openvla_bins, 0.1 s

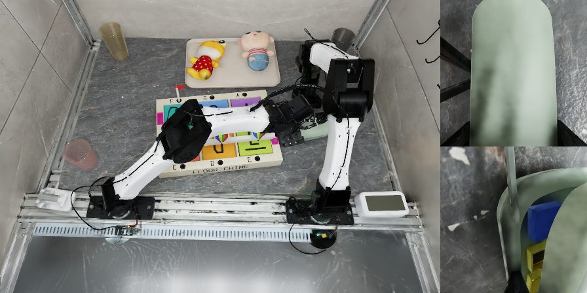R 301 -110 961, 6 75 65, 18 64 -75, 0. L 256 -60 919, 47 5 88, 18 97 -15, 71. Camera 840, 1 -45 -89

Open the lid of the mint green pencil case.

128 128 128 128 128 128 0 128 129 127 137 126 128 85
